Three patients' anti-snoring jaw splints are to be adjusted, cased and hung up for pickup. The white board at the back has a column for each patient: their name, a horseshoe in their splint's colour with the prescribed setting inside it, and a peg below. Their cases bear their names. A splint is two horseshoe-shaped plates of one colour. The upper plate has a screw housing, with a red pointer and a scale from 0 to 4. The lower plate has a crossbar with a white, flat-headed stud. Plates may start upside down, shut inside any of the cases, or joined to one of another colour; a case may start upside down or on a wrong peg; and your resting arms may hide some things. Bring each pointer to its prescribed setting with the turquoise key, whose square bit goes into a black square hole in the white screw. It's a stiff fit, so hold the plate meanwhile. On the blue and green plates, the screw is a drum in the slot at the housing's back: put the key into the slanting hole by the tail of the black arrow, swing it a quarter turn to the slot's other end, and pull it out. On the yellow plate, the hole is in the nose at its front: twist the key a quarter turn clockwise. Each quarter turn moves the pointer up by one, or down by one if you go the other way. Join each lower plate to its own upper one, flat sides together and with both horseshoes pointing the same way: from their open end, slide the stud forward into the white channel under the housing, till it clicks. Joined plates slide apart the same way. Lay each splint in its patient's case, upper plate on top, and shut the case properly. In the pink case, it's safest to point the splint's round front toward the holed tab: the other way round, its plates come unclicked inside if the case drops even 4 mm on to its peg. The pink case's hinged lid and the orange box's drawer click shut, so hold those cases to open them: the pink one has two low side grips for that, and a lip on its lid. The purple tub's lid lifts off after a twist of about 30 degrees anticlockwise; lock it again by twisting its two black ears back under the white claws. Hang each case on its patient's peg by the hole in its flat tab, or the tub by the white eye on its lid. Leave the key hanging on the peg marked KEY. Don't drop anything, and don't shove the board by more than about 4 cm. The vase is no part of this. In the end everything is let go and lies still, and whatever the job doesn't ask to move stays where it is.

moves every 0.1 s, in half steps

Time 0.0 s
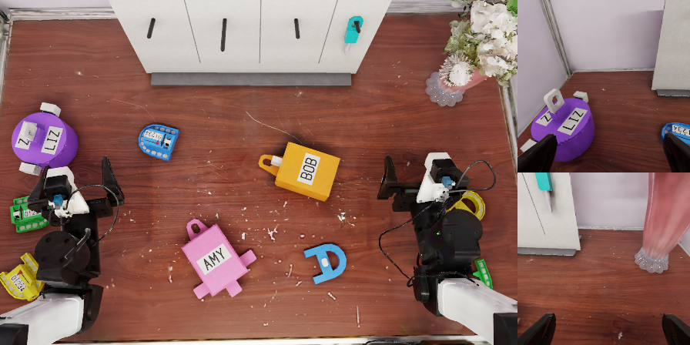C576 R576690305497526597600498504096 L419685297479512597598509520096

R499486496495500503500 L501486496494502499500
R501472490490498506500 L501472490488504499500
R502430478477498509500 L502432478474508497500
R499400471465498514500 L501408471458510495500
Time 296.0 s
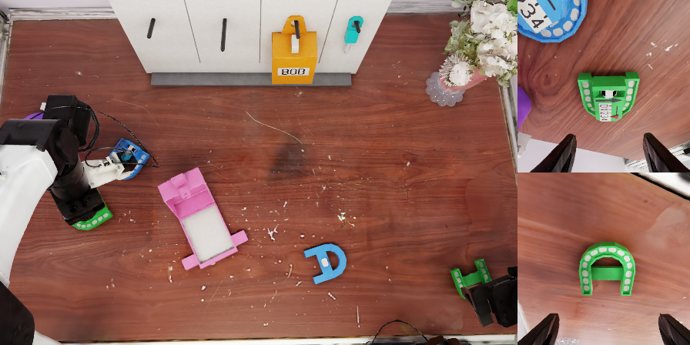C576 R608698247489596525407499464089 L418698282480597485556498417061

hold
hold
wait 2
R500502500 L500502500
R500506500 L500506498
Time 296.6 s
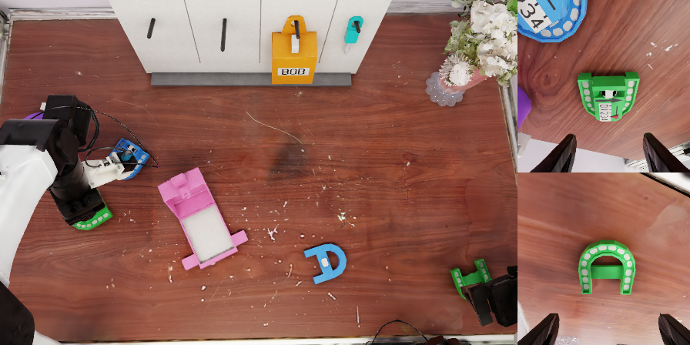C576 R608698247489596525407499464089 L418698282480597484556498417061

R502514500 L499514498502500500500
R504522501 L497520497
R505532505498500500500 L494528499
R504538507 L493530502508500502500
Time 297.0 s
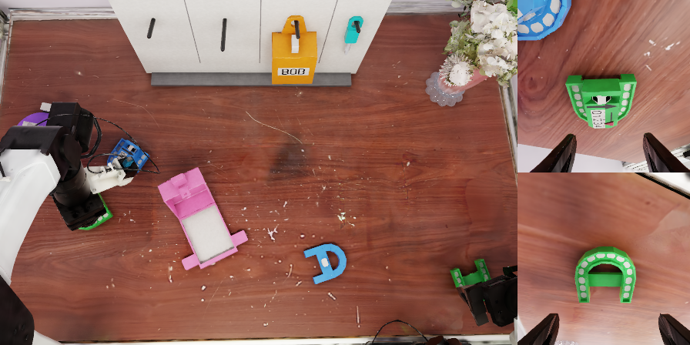C576 R607702247488596525407498464089 L417702280480596482556496417061

R506528508 L496522507508502502500
R506526508 L495520511508502502500
R508522510 L494516515510502502500
R504526507 L493518511508502502500
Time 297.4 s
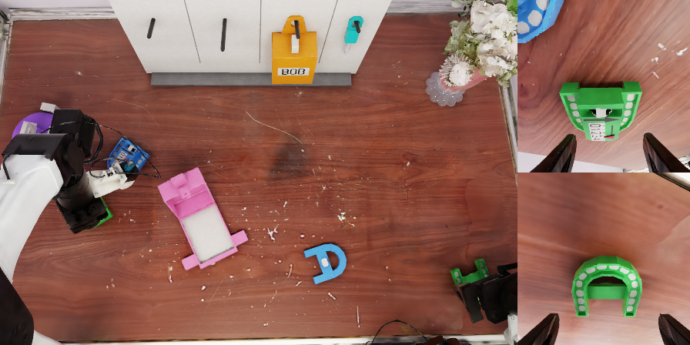C576 R608705247488596525407498463089 L417705279480597484557498418061

R505518505 L496514509506502501500
R505516505 L495510511506502500500
R504516507 L496512509
R500518506 L494516507
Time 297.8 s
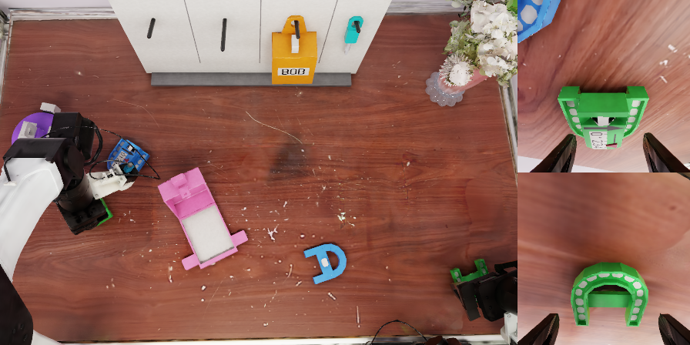C576 R608708248489596525407499463089 L416708279480597485557499418061

R500516506 L497514505
R503514505 L498512508
R503512503 L500510508
R501510502 L500508508
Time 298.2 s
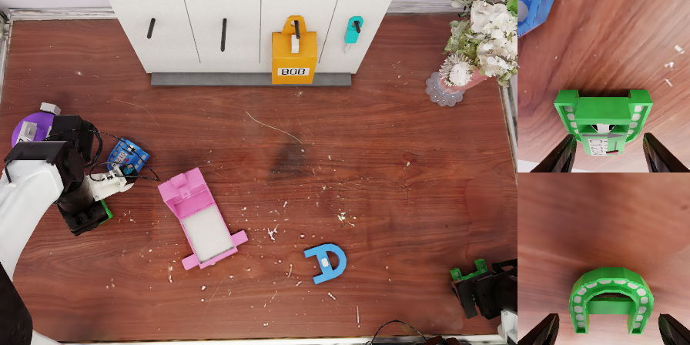C576 R608710249489596525407499463089 L416709279480597486557500418061

R500506500 L500506508
R500504500 L499506506
L499504504
L499504504
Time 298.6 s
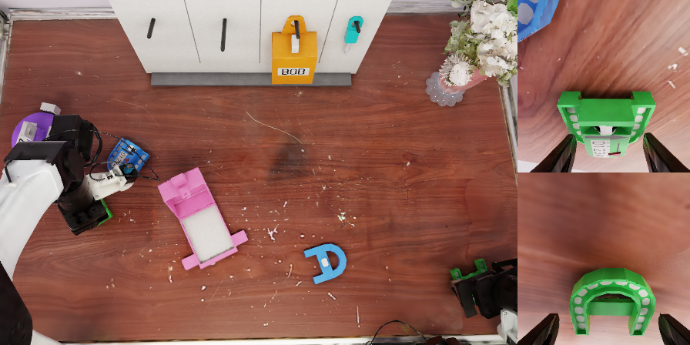C576 R608710249489596525407499463089 L415709280480597486557500418061

R500504500498500500460 L501504502500502500460
R500502500498500500460 L500502502500502500460
R500502498498500500460 L500502502500502500460
R500500498498500500460 L500500500500502500467
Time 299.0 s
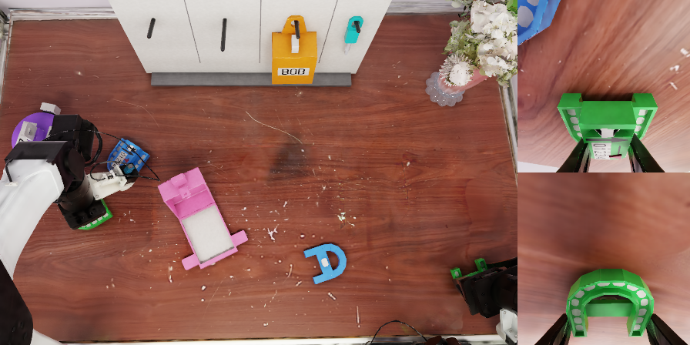C576 R608711249489596525407499463066 L415710280480597487556500417033

R500500498498500500460 L500500500500500500467
R500500498498500500460 L500500500500500500467
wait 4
R500494498 L500494500
R500488498 L500488500
R500460498 L502460500
R498434500500496500490 L504432501
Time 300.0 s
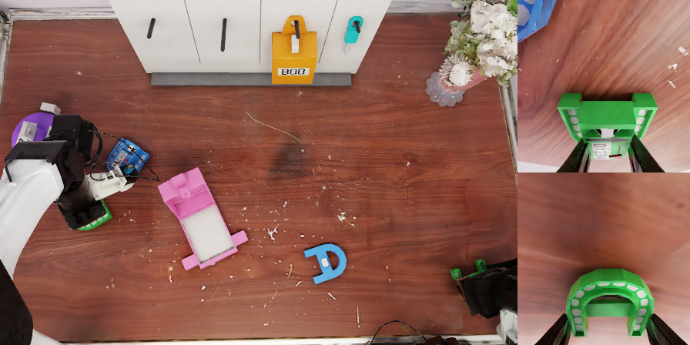C576 R607709249488596524407498464066 L415709279480597485556499417033

R476404506511480499490 L523396500518506492490
R450392508518462501490 L544372499537512485490
R403394506528432505490 L575356490561524472490
R374398509537410509490 L603360483576536462490
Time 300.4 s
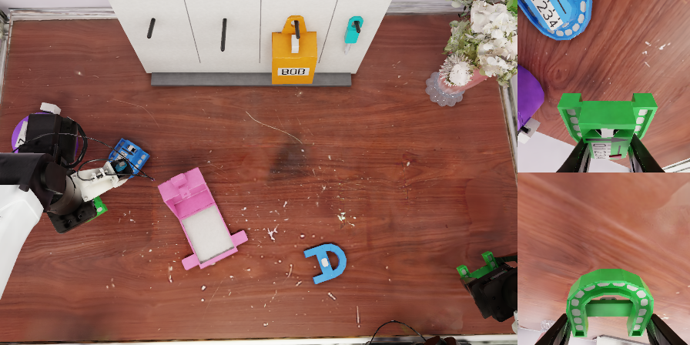C576 R602694251487594531416506447066 L420691279485599507551514415033

R353402510545396511490 L622372484582546453490
R348400513550390513490 L627374495588552446490
R348396515557388512490 L631368511593558443490
R349392517560388515490 L637362514597564444490
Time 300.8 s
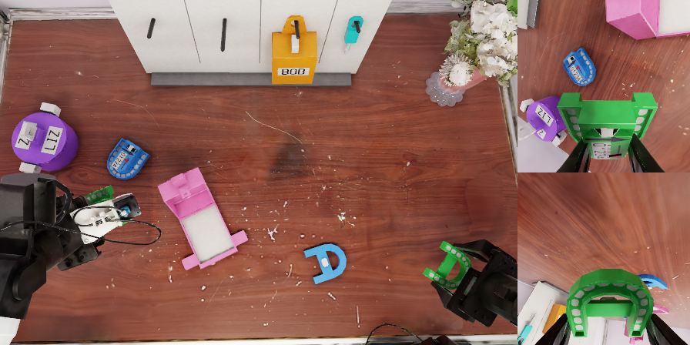C576 R581681254464585537456520413066 L436674274512588546537539416033

R351388518563390518490 L645360512599570443490
R355386519567392521490 L650354509601574443490
R357384519570396524490 L660362504603578444490
R359384520572398527490 L670366498609580445490
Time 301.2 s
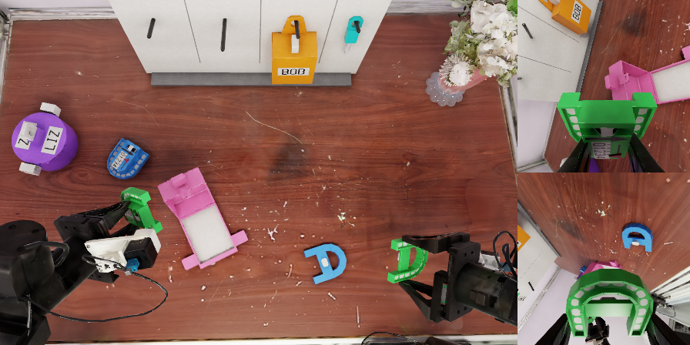C576 R559668256437572530506543410066 L456663273550556566524565428033

R360382524573400531490 L678372490613582444490
R361376528576402536490 L678364483618580441490
R363374529578404543490 L670348479623576438490
R361370527580404549490 L670340473626574435490
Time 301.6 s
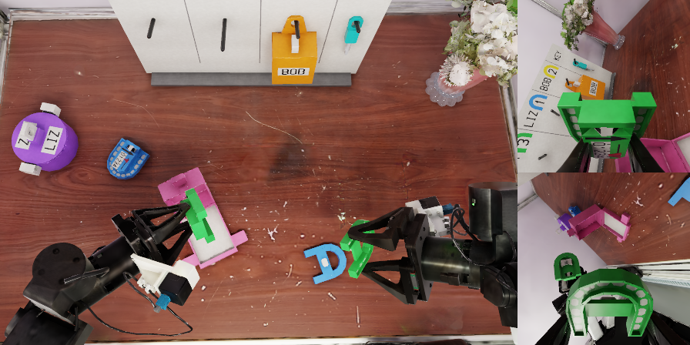C576 R537655260417556508538566436066 L478659272578522558516584447033

R366374524577408553490 L646348463616566441490
R369374518576412557490 L625354455607560445490
R388400509561432551490 L587364450591546451490
R405424501549450543490 L552372451576532460490
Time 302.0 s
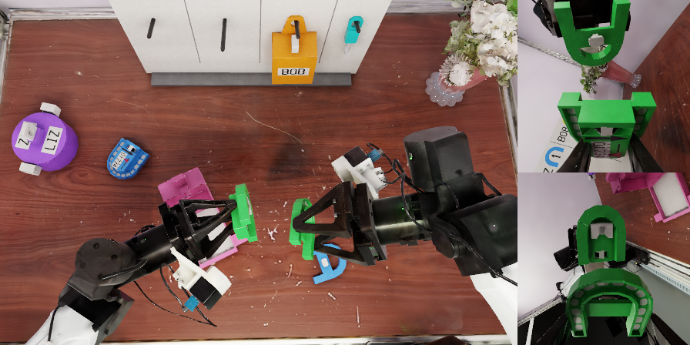C576 R517644264409540485542586472066 L495655272591496541519592467033

R437444494535472534490 L518388455558520467490
R457452499527484525490 L499402463544510474490
R476458504519492521490 L497426470530508481490
R487466503514494518490 L498444475522506487490
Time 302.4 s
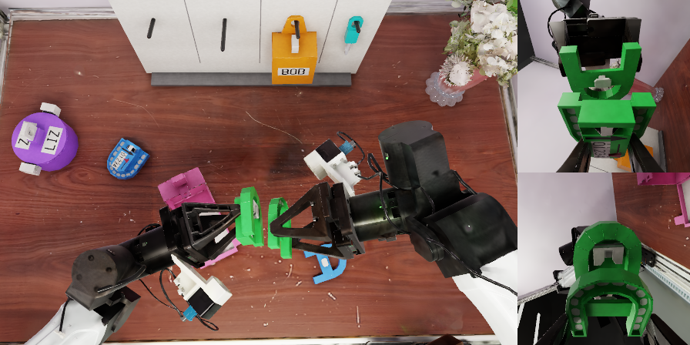C576 R510641263408535481538591483066 L497647270592482536526595481033

R492470500511494515490 L500454477517506490490
R495474497509494513490 L501462482513504491490
R495474495507494512490 L499470487510504492490
R495474495507494512490 L499482496505502495490
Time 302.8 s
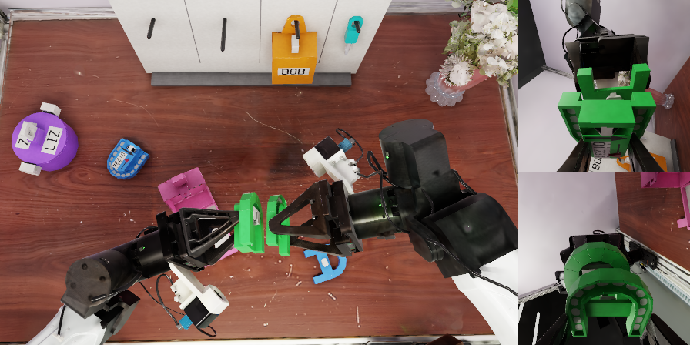C576 R510640264408533482536592485066 L497642267592477532529595486033

R497476495508494510490 L500492500
R500482494506496508490 L499498504
R499486496505496505490 L499500504
R501490496505498503490 L501500504
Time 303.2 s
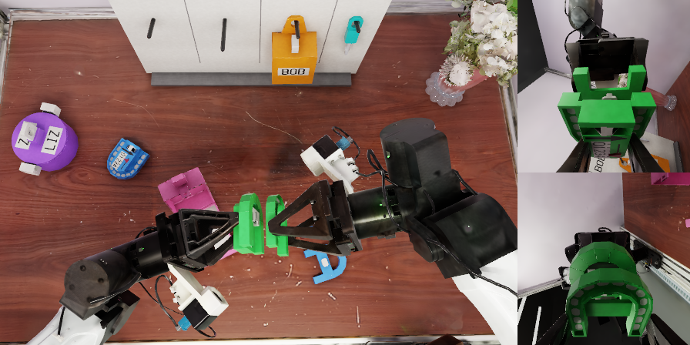C576 R509639264407530480533593486066 L497641267592476531529595487033

R500492498 L501500504
R502494499 L501500504
L501500504
hold
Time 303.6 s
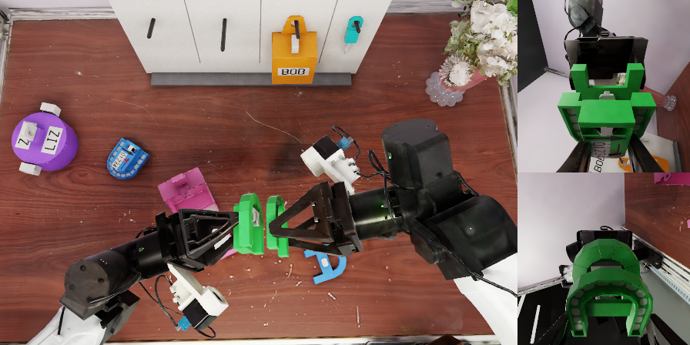C576 R509638263407530480533594488066 L497641267592476531530595487033

hold
hold
L499502504
L499504504
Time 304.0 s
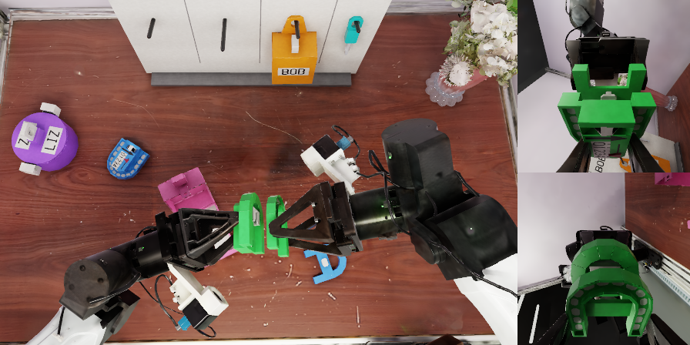C576 R509638263407530480532594489066 L497641267592475531530595487033

L500504502
L501504502
hold
hold
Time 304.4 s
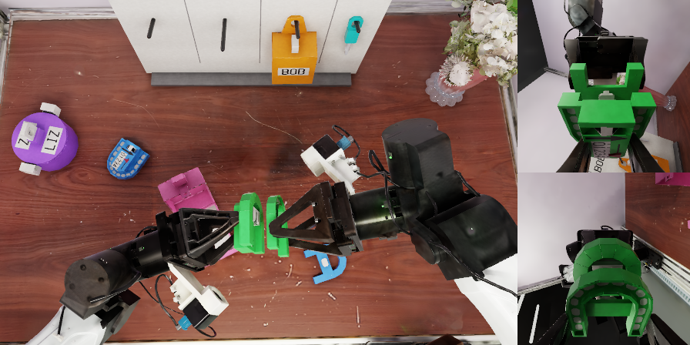C576 R509638263407530480533594489066 L497641267592476531529595486033

hold
hold
hold
R498500501500500500508
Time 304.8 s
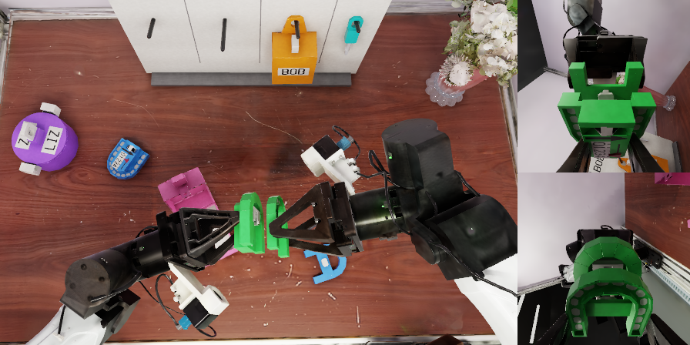C576 R509638263407530480533594488066 L497641267592476531529595486033

hold
R496502501500502500500
R494502500500504498500
R492504500
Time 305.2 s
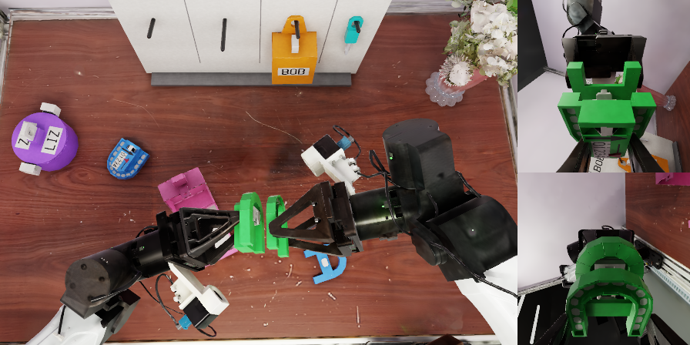C576 R509637263407530481532594488066 L497641267592476531529595486033

R488508499
R485512502
R483518502
R481522503497504497500
